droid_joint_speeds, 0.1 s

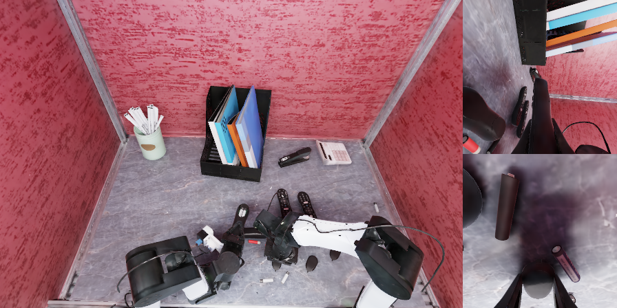R joints 50 100 55 -46 -1 65, 181 -91 15, -1 -1 -100, -25 -97 1, 33. L joints -66 103 18 73 -47 -99, 254 43 109, 94 -31 -13, 13 -3 99, 20. Camera -111 81 910, 65 -1 -76, -1 -100 1

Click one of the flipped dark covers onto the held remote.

[-0.12, -0.11, 0.69, -0.90, -0.14, 0.06, 1.00, 0.00, 0.00, 0.00, 0.00, 0.00, 0.00, 1.00]
